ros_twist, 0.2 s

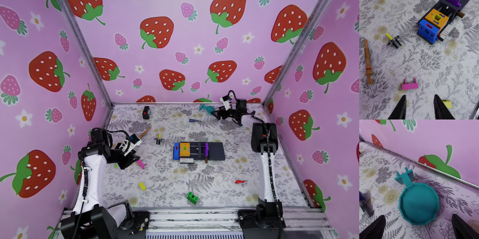R 645 -197 49, 61 68 -42, 65 -73 -23, 88. L 240 271 182, 41 -53 -74, -79 -61 1, 36. Camera -123 66 883, 64 0 -77, -1 -100 0

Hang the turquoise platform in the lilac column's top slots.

right_twist: {linear: {x: 0.006, y: 0.003, z: 0.008}, angular: {x: -0.01, y: -0.04, z: 0.01}}
right_gripper: {position: 0.089}
left_twist: {linear: {x: -0.002, y: -0.005, z: 0.002}, angular: {x: -0.02, y: 0.00, z: -0.02}}
left_gripper: {position: 0.036}
